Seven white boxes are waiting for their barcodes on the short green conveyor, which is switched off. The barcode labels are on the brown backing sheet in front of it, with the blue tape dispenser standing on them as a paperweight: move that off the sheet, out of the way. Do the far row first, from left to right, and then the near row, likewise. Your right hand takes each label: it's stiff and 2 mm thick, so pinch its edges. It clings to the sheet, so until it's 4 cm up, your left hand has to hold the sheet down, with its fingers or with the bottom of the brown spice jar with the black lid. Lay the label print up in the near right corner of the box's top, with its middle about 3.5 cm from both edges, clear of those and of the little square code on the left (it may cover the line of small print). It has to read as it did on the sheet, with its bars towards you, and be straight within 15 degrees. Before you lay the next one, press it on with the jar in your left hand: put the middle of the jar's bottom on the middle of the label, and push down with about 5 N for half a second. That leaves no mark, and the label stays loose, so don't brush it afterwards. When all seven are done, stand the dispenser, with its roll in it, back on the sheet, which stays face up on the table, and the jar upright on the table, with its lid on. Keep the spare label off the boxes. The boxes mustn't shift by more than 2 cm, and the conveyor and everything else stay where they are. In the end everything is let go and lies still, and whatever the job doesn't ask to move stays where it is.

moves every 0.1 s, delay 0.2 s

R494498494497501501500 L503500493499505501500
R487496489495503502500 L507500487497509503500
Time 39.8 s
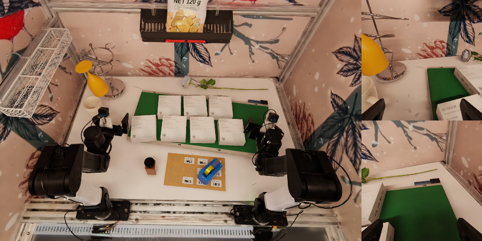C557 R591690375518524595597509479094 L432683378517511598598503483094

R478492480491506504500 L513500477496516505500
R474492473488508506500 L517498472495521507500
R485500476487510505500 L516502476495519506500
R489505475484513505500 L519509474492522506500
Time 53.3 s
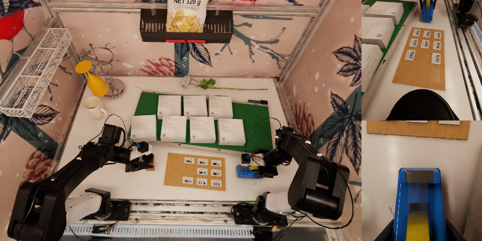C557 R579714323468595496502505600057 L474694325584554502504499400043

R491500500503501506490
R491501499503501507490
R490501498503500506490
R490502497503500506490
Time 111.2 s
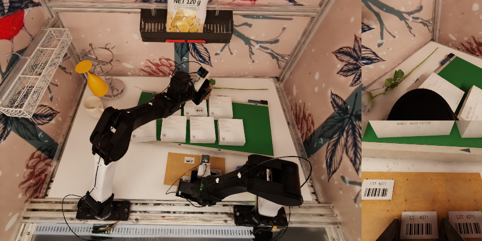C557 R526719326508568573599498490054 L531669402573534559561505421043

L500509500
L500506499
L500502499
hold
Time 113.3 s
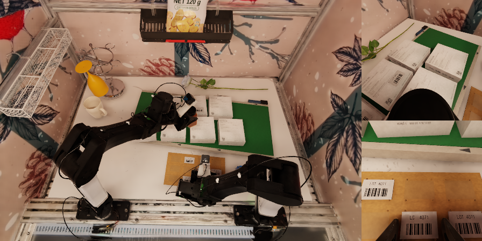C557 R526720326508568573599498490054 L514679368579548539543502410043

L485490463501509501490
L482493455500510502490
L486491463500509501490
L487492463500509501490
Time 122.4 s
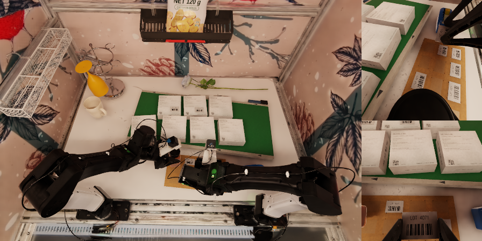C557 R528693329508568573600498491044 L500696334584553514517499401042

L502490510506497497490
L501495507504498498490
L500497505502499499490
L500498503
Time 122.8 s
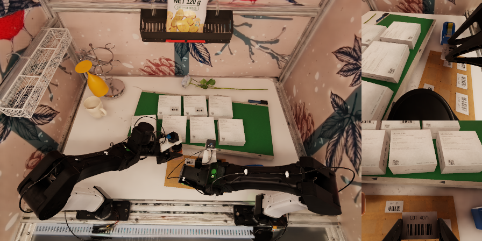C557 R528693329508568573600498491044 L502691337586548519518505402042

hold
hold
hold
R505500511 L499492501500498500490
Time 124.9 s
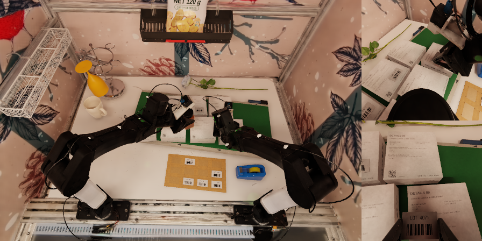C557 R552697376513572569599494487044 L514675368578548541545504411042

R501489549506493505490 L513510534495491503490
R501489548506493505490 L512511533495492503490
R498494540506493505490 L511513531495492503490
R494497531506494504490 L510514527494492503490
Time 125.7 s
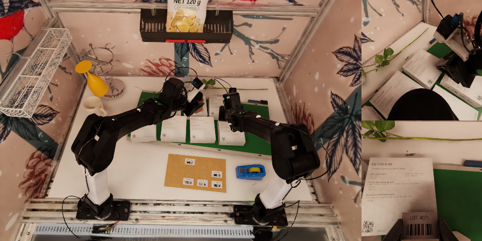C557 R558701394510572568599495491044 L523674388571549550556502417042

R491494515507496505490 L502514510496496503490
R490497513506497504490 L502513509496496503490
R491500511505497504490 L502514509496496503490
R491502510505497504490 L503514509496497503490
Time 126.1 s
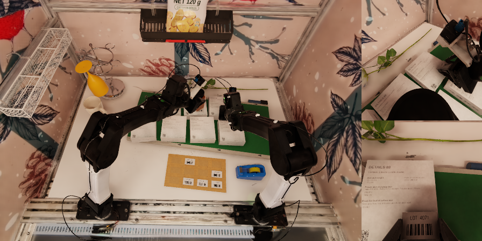C557 R559702396509571569600496491044 L524674391570550552559502419042

R492502509505497504490 L503515509496497503490
R492500508505497504490 L502515506496498503490
R493500507504497503490 L500515503496498502490
R493500505504497503490 L500515501496499502490
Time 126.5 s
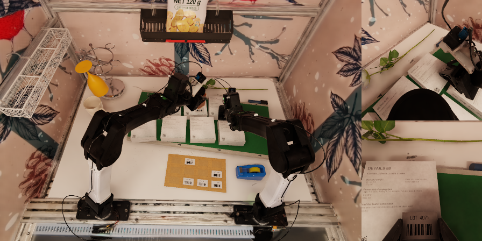C557 R558703398508571570600496492044 L525674394568550553560502420042

R493499505503497503490 L500514501497499502490
R493499504503497503490 L500514501497499502490
R493499504503498503490 L500514501497499502490
R494499503503498503490 L500513501497499502490
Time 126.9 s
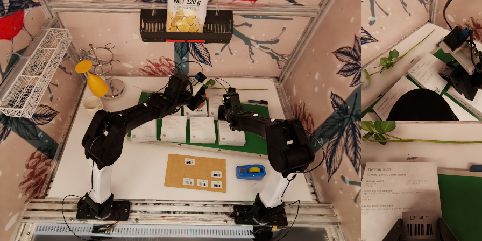C557 R558703398508570571600497492044 L525674394568551553560501420042

R496500502502498502490 L499508500
R497500501 L500502500
R498499501 L500497500
L500496500
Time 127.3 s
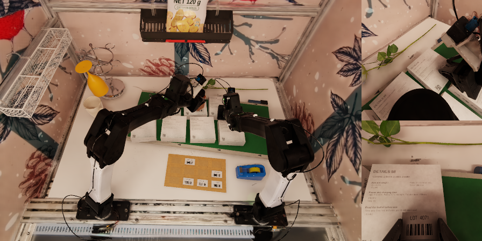C557 R556703399505569573600499494044 L525678394567554551561500421042

L500498500
hold
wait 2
R501501499499501500514
R501501499499501500510
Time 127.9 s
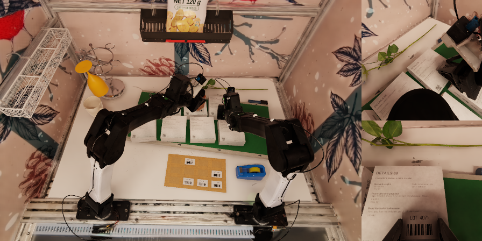C557 R556703399504568573600500494044 L525678394567554552561500421042

R501501499499501500507
hold
hold
hold
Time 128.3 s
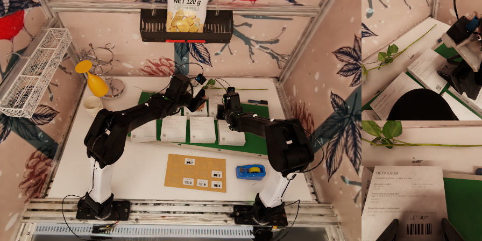C557 R556703399504568573600500494054 L525678394567554552561500421042

R500491504503500501500
R499482508506501501500
R498472512509501502500
R497463516511501503500
R497454504511501503500
R497447492510501502500
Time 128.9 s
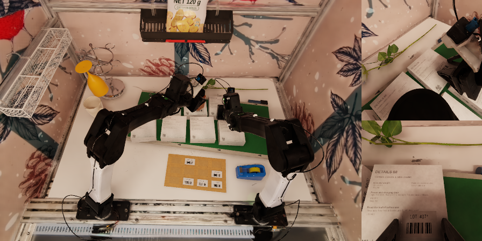C557 R556703399504568573600500494054 L525678394567554552561500421042

R498451475508501502500
R499463462505502501500
R498480453
R500491464
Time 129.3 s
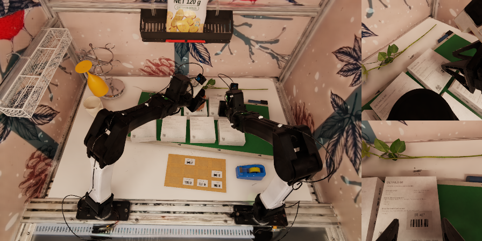C557 R556690395504562578600502494054 L525678394567554552561500421042

R501493464 L508500501
R500492463501502500500 L516500502
R498492455 L523501503500499500490
R498489465501502501500 L522505503
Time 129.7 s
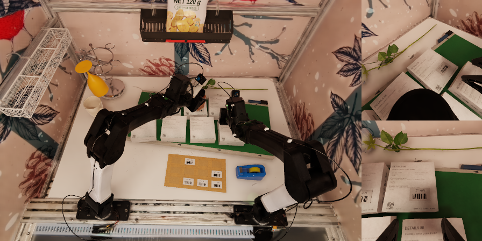C557 R555691382504565576600501494054 L526677395567553552561501421042

R498490466501503501500 L528514501498498502490
R497494464501503500500 L533519503497497503490
R495498455500503500500 L539519506497497503490
R498496464 L531518504497497503490
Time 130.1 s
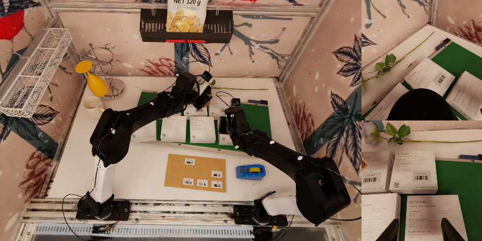C557 R553689371504565576600501495054 L534675396568550554562502421042

R499495466500504500500 L530518503496497503490
R498497464500505500500 L530518504496496503490
R494500456499504499500 L537517506497496502490
R498499465500504499500 L529520502497496503490
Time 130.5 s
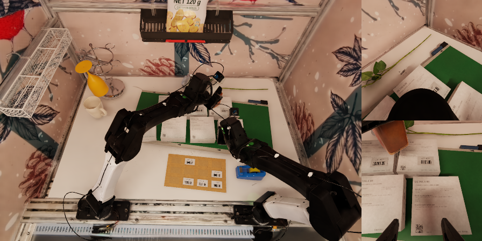C557 R549689359503565576600501495054 L546675398568550554562501422042

R501499466500506499500 L523525499496497504490
R501501463500506499500 L517528499495497504490
R498501457500506499500 L516528503496496504490
R501500466501506499500 L512526503497497504490
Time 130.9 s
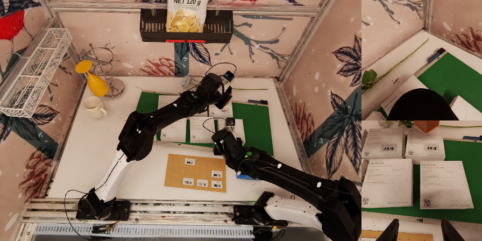C557 R544689347503567575600500496054 L555677399567550555563501422042

R505505468501508499500 L509529500497497504490
R504508468501508499500 L506531498497498504490
R500512463501507499500 L505532499498498503490
R503510473501506499500 L504528499498499502490
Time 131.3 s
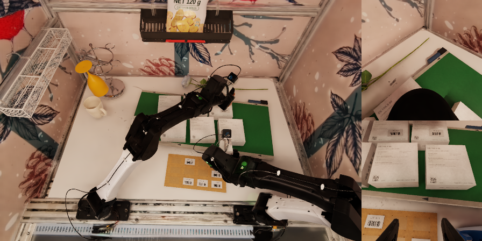C557 R540691335503568573600500496054 L558681400566551556564501423042

R509517483502508499500 L504528499
R511525490503508500500 L503529498
R510533491502506499500 L502531498498499502490
R505527492502503500500 L502531498498499503490
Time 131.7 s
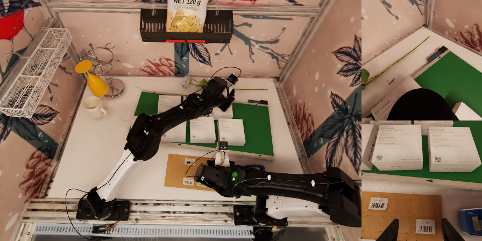C557 R540698327506569572600498493054 L559683400566551556565501424042

R500519497504503503500 L502528498498499503490
R497514500504502504500 L503525498498499502490
R499513501504502503500 L502525498498499502490
R500510501504502502500 L502526498498499503490
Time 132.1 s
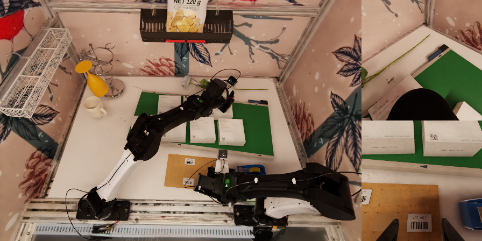C557 R541708324509570570600496492054 L559685400565551556565501424042

R499507501504501502500 L502527497498499503490
R500505501504501502500 L502526497498499503490
R501501502504501501500 L502527497498499503490
R502499502503501501500 L502529497497499503490
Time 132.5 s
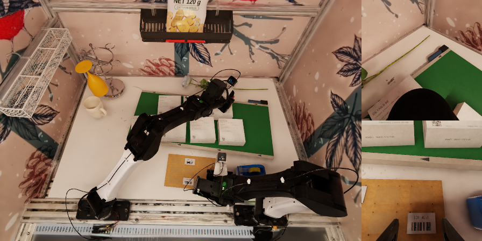C557 R541713324508571570600497491054 L559685400566550556565501424042

R502497502503500500500 L502530497497500503490
R503496502503500499500 L502531497497500503490
R504497502503500499500 L502532497497500503490
R504497502503500498500 L501532497498499503490
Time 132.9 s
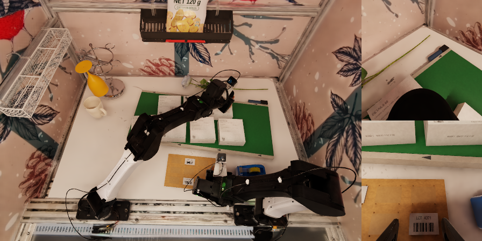C557 R540713324507570571600499490054 L559686400566550556565501424042

R504497501503500499500 L501530497498499503490
R502496501 L501528497498499503490
R502497501 L502523497498500503490
R501497501 L502522497498500503490
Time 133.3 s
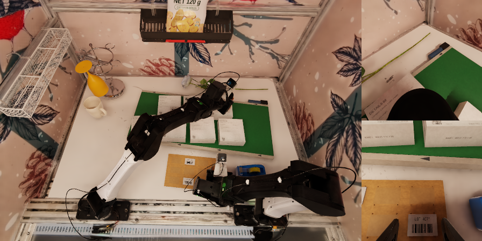C557 R541713324508569572600498490054 L559688400565551556565500424042

L502523497498500503490
L502521497498500503490
L501516497
L500508498
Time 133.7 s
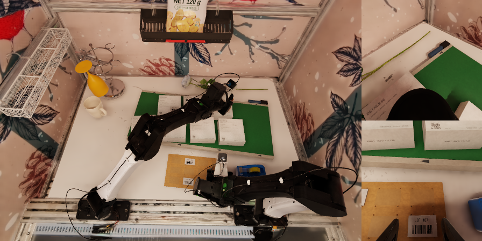C557 R541712325508568573600499490054 L559692400565552556565501424042

L500506498
L500506498
L500506498
L500506499
L500506499
L499505499
L499505499
L499505499
L499505499
L499505499
L499505499
L499505499
L499505499
L499505499
L499505499
L499504499
L499505499
R501505496 L499505499
R503510493 L499504499
R502513493 L499504499
R501515496 L499504499
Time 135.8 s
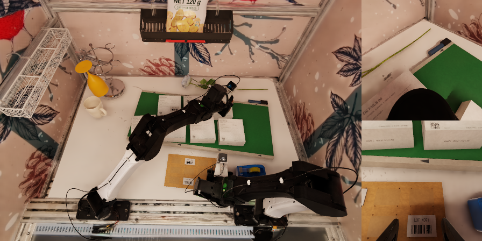C557 R541713324508568573600499491054 L559692400564552556565501424042

R498512499 L501489501501500498490
R496509500 L503474503504500495490
R495507500 L505461504506500493490
R495506500 L505457504507500492490
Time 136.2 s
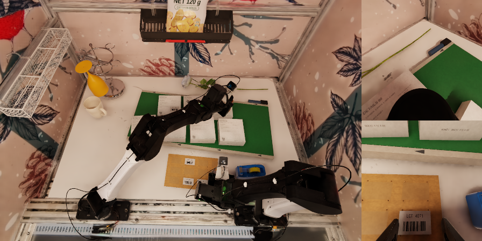C557 R543717323509569572599496491054 L559692400564552556565501424042

R496505500 L506447505508500490490
R496504500 L506439505510500489490
R497503500 L506433505511500488490
R498503500 L507428506511500487490
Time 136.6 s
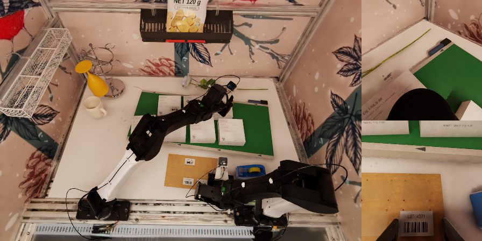C557 R542718323509569572600498490054 L559692400564552556565501424042

R498503500 L506428506511500487490
R498503500 L506428506511500487490
R498502500 L507429506511500487490
L507429506511500487490
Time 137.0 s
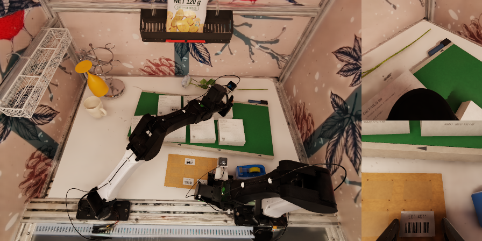C557 R542718323508568572600498490054 L559692400564552556565501424042

L506429506511500487490
L506427506511500487490
R500500500 L503432505510500488490
L501441503509499490490
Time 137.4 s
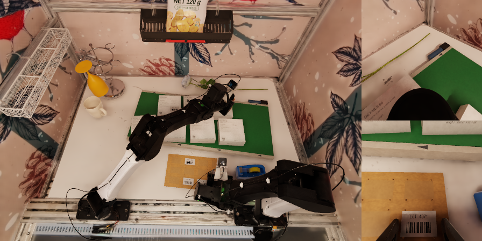C557 R542719323508568572600499490054 L561687401566547558565501424042

R500501500 L500453502507500492490
L500463501505500494490
L499470501504500495490
R500501500 L499473501503500496490
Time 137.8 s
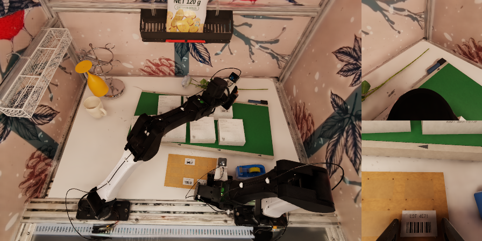C557 R542719323508568572600498490054 L562677402569540560565501424042

R500503500 L498475500503499496490
R501503500 L498475500503500496490
R501502501 L498476500503500497490
L498476500503500497490
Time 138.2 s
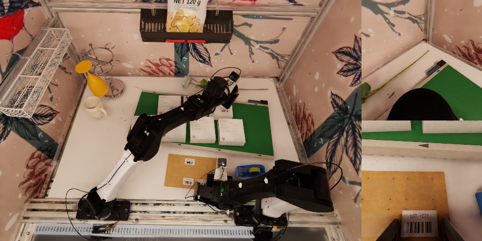C557 R542719323508568573600499490054 L562676402569539561565501424042

L498478500503500497490
L498482500502500497490
L499489501
L500498501
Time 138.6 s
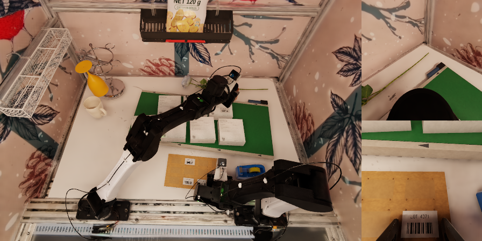C557 R541719323508568573600499490054 L562671402570536561565501424042

L500506501
L500508501
L500508501
L500508501
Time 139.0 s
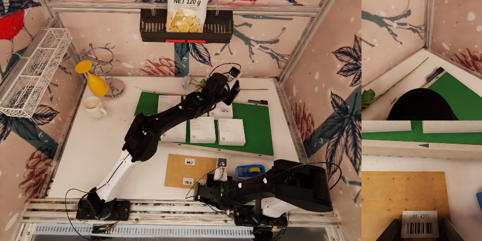C557 R541720323508568573600499491054 L562668401571534562565501424042

L500508501
L501507501
L501507501
L501507500
L500508500
L500509500
L500509501
L500509500
L500509500
L501508500
L500508501
L500508500
L500507500
L500505500
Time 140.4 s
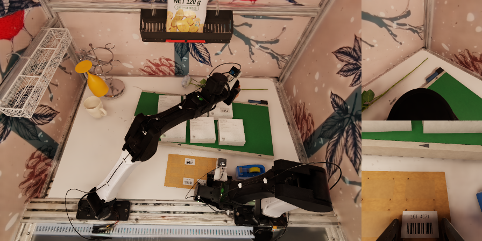C557 R541720323508568573600499491054 L562668402571534562565501424042

L500504500
L491504490499502502490
L481504479499504502490
L472502468499506503490
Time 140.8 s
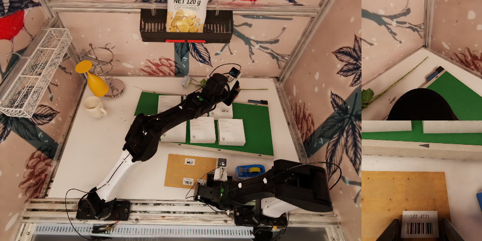C557 R541720323508568573600499491054 L562670401571535561565501424042

L469477464502508499490
L471448467508508494490
L480435479511507491490
L480441479511507491490
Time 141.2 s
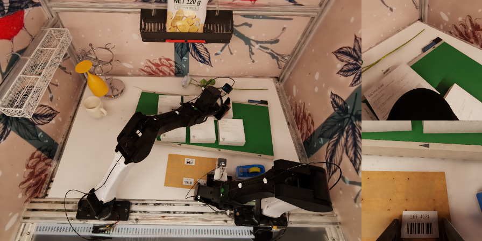C557 R541720323508568573600499491054 L552686389569551552560499420042

L477457476508508494490
L469474468505508498490
L476477475505507499490
L477474474505507498490
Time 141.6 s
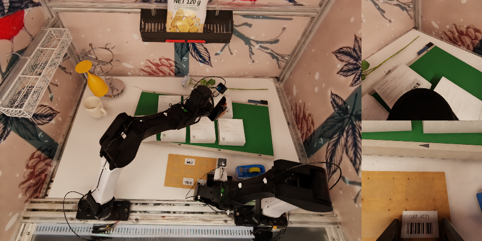C557 R541720323508568573600499491054 L544679382574547549555499417042

L476471472506508497490
L469474466505509498490
L476473474505507497490
L477474475506508497490
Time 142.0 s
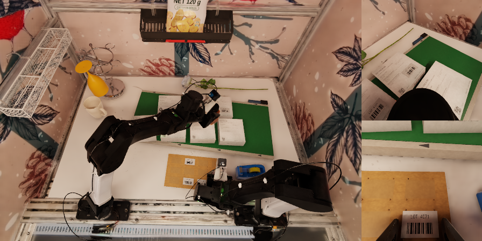C557 R541720323508568573600499491054 L536679373575549543550499413042

L475479471505508498490
L469485464503509500490
L476483472504508499490
L476483472504508499490
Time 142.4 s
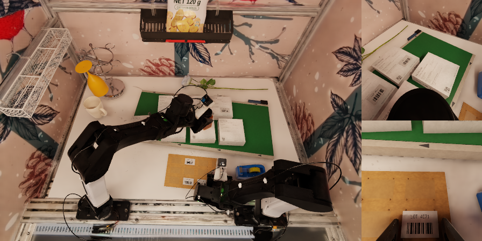C557 R541720323508568573600499491054 L529677365578550538545499411042

L473488469503509500490
L467493462501510501490
L474492469502508501490
L475492469502508501490
